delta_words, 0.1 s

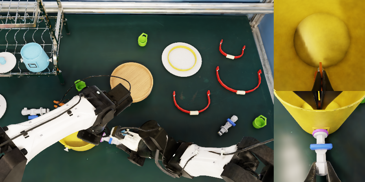R -10 833 207, -73 64 26, 33 0 94, 19. L -103 794 238, -19 98 8, 32 -2 95, 4. Camera 866, 4 90 43, 100 -5 0

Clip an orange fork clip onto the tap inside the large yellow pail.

R right 0 close 13 L right 1 down 11 tipaway 0 close 4
